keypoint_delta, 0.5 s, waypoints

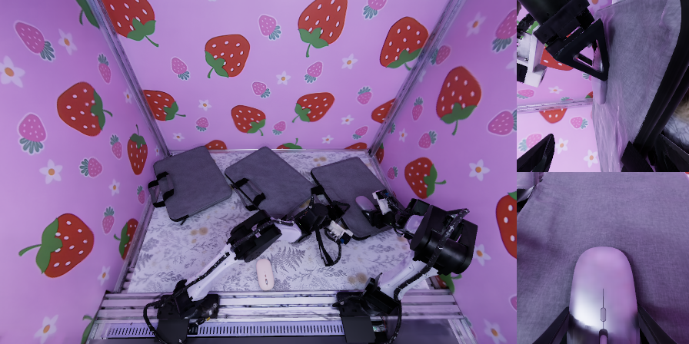R 478 834 474, -32 60 73, 92 0 40, 58. L 343 815 450, 88 23 42, -20 97 -12, 92. Camera 879, -1 77 64, 100 1 0

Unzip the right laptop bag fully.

R500507497510508496499510489 L498499505497504506498494504
